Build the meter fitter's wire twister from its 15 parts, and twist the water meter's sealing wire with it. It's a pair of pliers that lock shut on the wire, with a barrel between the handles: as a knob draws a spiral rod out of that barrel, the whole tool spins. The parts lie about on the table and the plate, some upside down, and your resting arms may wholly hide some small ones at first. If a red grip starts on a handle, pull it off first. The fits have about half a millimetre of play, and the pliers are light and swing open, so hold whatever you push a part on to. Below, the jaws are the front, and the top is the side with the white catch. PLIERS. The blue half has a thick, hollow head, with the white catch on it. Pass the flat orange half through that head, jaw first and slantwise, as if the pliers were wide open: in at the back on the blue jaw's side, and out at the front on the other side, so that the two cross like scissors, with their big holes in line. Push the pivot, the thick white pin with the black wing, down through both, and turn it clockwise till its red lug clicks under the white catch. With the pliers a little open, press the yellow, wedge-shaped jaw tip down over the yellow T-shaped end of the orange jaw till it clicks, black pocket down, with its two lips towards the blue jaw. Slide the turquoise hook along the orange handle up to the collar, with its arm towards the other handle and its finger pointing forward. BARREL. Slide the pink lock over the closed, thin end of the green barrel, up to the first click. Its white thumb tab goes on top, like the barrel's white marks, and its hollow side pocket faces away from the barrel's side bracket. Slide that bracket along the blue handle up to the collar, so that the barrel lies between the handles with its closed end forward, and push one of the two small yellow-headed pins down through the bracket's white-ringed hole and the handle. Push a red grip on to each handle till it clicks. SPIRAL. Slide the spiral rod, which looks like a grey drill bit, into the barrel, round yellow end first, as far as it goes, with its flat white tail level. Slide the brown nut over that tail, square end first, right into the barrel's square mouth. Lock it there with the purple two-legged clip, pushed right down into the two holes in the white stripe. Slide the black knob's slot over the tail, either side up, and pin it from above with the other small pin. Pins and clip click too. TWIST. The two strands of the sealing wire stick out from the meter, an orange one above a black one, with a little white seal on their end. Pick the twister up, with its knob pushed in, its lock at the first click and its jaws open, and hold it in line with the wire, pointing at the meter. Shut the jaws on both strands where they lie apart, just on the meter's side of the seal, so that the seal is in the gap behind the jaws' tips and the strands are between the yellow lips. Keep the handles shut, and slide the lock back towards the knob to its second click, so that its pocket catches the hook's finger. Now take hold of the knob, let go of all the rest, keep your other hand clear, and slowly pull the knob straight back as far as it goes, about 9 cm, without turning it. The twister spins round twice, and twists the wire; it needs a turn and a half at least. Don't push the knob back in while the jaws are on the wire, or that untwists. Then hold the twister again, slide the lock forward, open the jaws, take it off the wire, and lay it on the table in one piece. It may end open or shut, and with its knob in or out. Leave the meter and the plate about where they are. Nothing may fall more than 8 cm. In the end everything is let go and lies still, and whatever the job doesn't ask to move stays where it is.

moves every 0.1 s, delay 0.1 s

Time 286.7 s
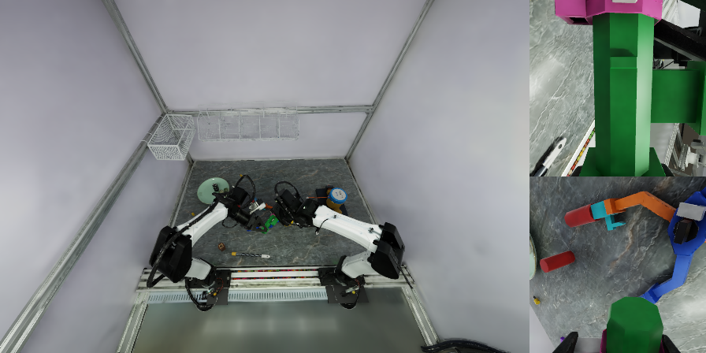C552 R511687338459583538565556448047 L497686318578554469544417465039

hold
R500500500500500500514
R500500500500500500508
R500500500500500500507
